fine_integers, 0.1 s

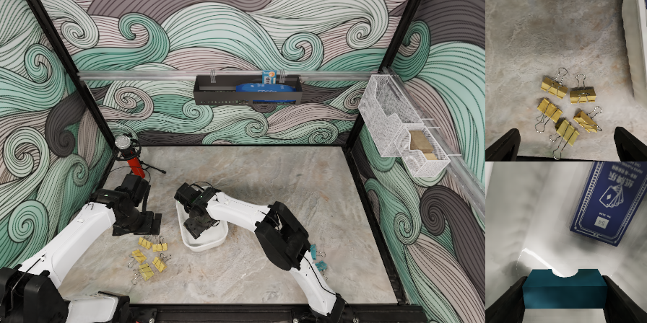R 290 90 60, 21 18 -96, 69 -72 1, 66. L 240 269 130, 19 4 -98, 4 -100 -4, 93. Camera -134 -60 893, 66 0 -75, 0 -100 0
28972,8991,6007,-28016,-11268,-4004,6582,23967,26935,12973,-30856,-510,-2900,9292

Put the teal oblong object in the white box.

29141,9170,4079,-27928,-11218,-4157,2488,22954,27527,12970,-31205,938,-2940,9351
